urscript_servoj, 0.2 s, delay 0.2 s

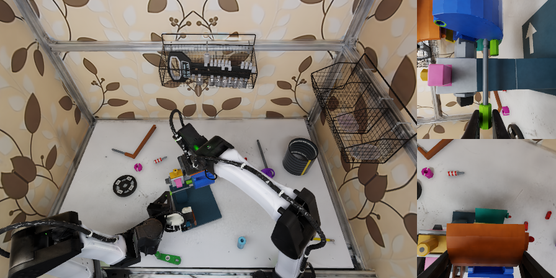R joints 46 102 98 -57 14 18, 332 -16 226, 50 18 -85, 40 -92 4, 72. L joints -65 87 14 57 -55 73, 250 89 129, 97 -16 -17, -18 -4 -98, 12. Camera -112 -78 901, 63 3 -78, 2 -100 -2
servoj([0.7967, 1.7806, 1.7188, -0.9953, 0.2386, 0.3163]) # right
rq_move(56) # right
servoj([-1.1367, 1.5250, 0.2458, 1.0019, -0.9595, 1.2784]) # left
rq_move(221) # left

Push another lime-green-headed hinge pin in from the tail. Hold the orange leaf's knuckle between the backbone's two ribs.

servoj([0.8050, 1.7505, 1.6697, -0.9679, 0.2469, 0.3303]) # right
rq_move(171) # right
rq_move(255) # left
